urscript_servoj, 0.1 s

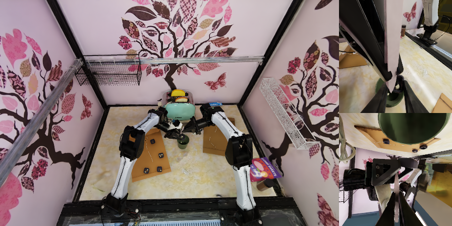R joints 18 137 124 -75 -71 85, 398 -6 192, -27 90 -33, -93 -33 -15, 9. L joints -18 138 115 -66 69 88, 392 10 132, -28 -88 -37, -95 30 2, 31. Camera -85 39 907, 65 5 -76, 8 -100 0
servoj([0.3164, 2.3855, 2.1708, -1.3013, -1.2425, 1.4786]) # right
rq_move(230) # right
servoj([-0.3095, 2.4049, 2.0001, -1.1566, 1.2070, 1.5338]) # left
rq_move(169) # left

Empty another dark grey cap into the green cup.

servoj([0.3053, 2.3983, 2.1827, -1.3876, -1.3046, 1.5309]) # right
rq_move(255) # right
servoj([-0.3099, 2.4137, 2.0298, -1.1926, 1.2173, 1.5596]) # left
rq_move(199) # left
